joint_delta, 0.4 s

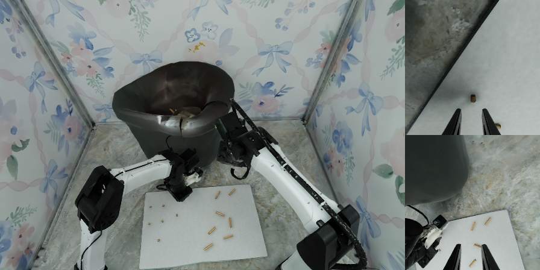R joints 32 90 94 -66 11 40, 334 -138 248, 49 8 -87, -15 -97 -18, 24. L joints -40 119 89 -59 -1 8, 298 54 33, 0 0 -100, -76 -65 0, 25. Camera -115 -73 876, 66 3 -75, 0 -100 -4

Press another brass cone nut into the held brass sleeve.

R483543434498478619501 L497509490515496487501
